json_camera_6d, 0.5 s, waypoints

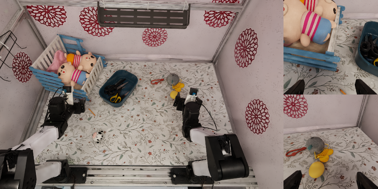R 245 8 925, 15 -66 73, 98 18 -3, 89. L -348 25 913, 8 -48 87, 100 7 -5, 76. Camera 918, 2 -53 -85
{"right": {"position": [0.245, 0.008, 0.925], "rotation": [0.109, -0.727, -0.678, 0.983, 0.179, -0.034], "gripper": 0.089}, "left": {"position": [-0.348, 0.025, 0.913], "rotation": [0.036, -0.872, -0.488, 0.996, 0.071, -0.053], "gripper": 0.076}}

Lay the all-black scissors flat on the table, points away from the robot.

{"right": {"position": [0.230, -0.001, 0.954], "rotation": [0.208, -0.911, -0.357, 0.965, 0.250, -0.077], "gripper": 0.089}, "left": {"position": [-0.288, 0.026, 0.913], "rotation": [0.253, -0.949, -0.187, 0.958, 0.273, -0.086], "gripper": 0.061}}
